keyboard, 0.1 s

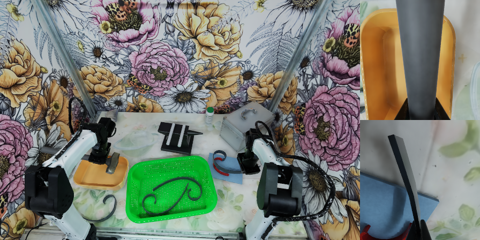R 303 810 418, 0 100 0, 16 0 -99, 4. L -377 748 446, -31 95 7, 7 -5 100, 26. Camera 877, 0 73 68, 100 1 0

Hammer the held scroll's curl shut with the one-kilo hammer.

R> d1 r1 w2 x4 L> x26
